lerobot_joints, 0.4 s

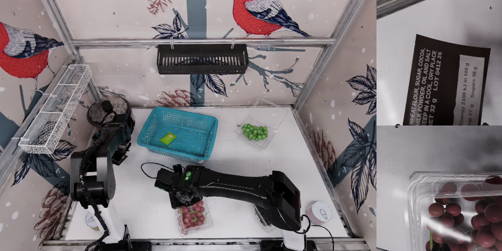R joints 71 115 96 -62 6 55, 158 89 101, 15 12 -98, 26 -96 -8, 0. L joints 4 106 77 -53 -24 -64, 364 393 85, 10 43 -90, 94 -34 -6, 58. Camera -118 61 885, 64 0 -77, -1 -100 -1
{"right_j1.pos": 70.8, "right_j2.pos": 115.2, "right_j3.pos": 96.4, "right_j4.pos": -62.3, "right_j5.pos": 6.2, "right_j6.pos": 54.6, "right_grip.pos": 0, "left_j1.pos": 3.6, "left_j2.pos": 106.5, "left_j3.pos": 77.0, "left_j4.pos": -52.7, "left_j5.pos": -23.8, "left_j6.pos": -64.5, "left_grip.pos": 64}

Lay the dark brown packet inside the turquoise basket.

{"right_j1.pos": 71.2, "right_j2.pos": 117.0, "right_j3.pos": 97.5, "right_j4.pos": -68.3, "right_j5.pos": 6.1, "right_j6.pos": 54.5, "right_grip.pos": 0, "left_j1.pos": -4.8, "left_j2.pos": 103.0, "left_j3.pos": 93.3, "left_j4.pos": -75.4, "left_j5.pos": -27.5, "left_j6.pos": -76.6, "left_grip.pos": 60}
